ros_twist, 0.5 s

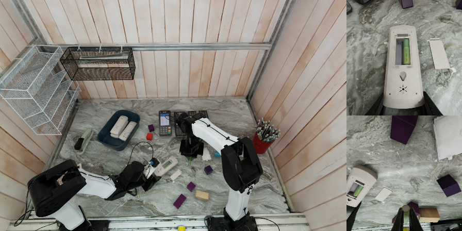R 271 -149 89, -11 2 -99, -20 -98 0, 9. L 228 17 13, 48 -61 -63, -79 -61 0, 49. Camera -138 -68 891, 64 -1 -77, -2 -100 -1

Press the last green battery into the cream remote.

right_twist: {linear: {x: 0.011, y: 0.128, z: -0.003}, angular: {x: 0.05, y: -0.11, z: -0.69}}
right_gripper: {position: 0.002}
left_twist: {linear: {x: 0.000, y: 0.000, z: 0.000}, angular: {x: 0.00, y: 0.00, z: 0.00}}
left_gripper: {position: 0.042}
